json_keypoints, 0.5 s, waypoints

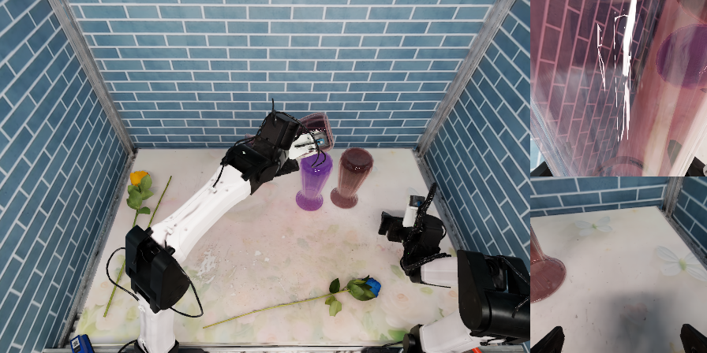R 380 -367 85, 89 -13 -44, -15 -99 -1, 93. L 455 2 333, 83 -24 -51, -56 -28 -78, 81. Camera -119 58 893, 64 -1 -77, -1 -100 0
{"right": {"points": [272.9, -351.8, 137.2, 388.1, -311.5, 85.6, 371.4, -422.8, 84.1]}, "left": {"points": [355.8, 30.9, 393.3, 427.0, -12.3, 293.3, 483.3, 16.1, 371.8]}}

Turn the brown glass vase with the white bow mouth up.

{"right": {"points": [272.9, -351.8, 137.3, 388.1, -311.5, 85.7, 371.4, -422.8, 84.2]}, "left": {"points": [338.8, 72.1, 347.2, 405.8, 89.5, 241.3, 456.7, 82.7, 302.7]}}
